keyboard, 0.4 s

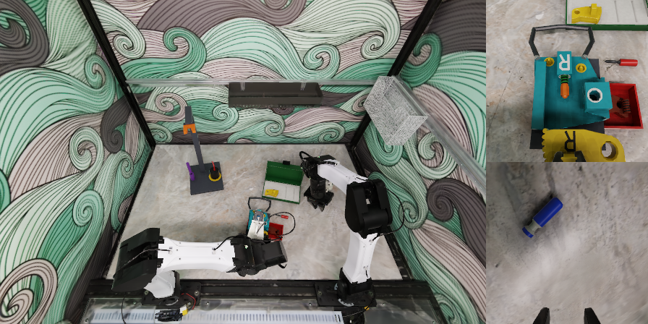R 322 820 432, 24 95 -21, 72 -32 -62, 26. L 45 753 294, 14 67 73, 98 0 -19, 10. Camera 879, 0 77 64, 100 0 0

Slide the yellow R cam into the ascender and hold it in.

R> a4 r1 w6 i7 e12 l7 L> d1 f18 w2 x10
